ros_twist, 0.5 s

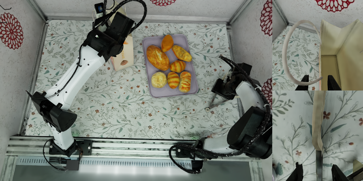R 299 -430 44, 18 -6 -98, -47 -88 -3, 44. L 468 136 284, 73 34 -59, 39 -92 -5, 29. Camera 35 1 874, 29 0 -96, 2 -100 1

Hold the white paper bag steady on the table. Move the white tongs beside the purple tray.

right_twist: {linear: {x: 0.002, y: -0.001, z: -0.012}, angular: {x: 0.00, y: 0.00, z: 0.00}}
right_gripper: {position: 0.044}
left_twist: {linear: {x: 0.003, y: 0.001, z: -0.005}, angular: {x: 0.01, y: -0.01, z: 0.00}}
left_gripper: {position: 0.028}
